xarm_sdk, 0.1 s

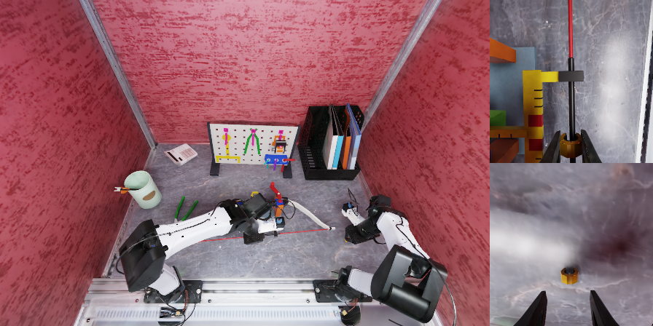R 181 -390 53, 10 3 -99, 26 -97 0, 42. L 171 -7 113, 7 -40 -91, -100 -8 -4, 21. Camera -111 64 879, 63 -2 -77, -1 -100 2
right.set_servo_cartesian([181.2, -389.5, 53.0, 179.9, -5.7, 15.2])
right.set_gripper_position(365)
left.set_servo_cartesian([170.9, -6.7, 113.0, -177.4, -23.8, -86.3])
left.set_gripper_position(187)

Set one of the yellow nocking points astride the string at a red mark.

right.set_gripper_position(371)
left.set_servo_cartesian([169.8, -4.8, 109.0, -177.9, -22.9, -86.0])
left.set_gripper_position(0)
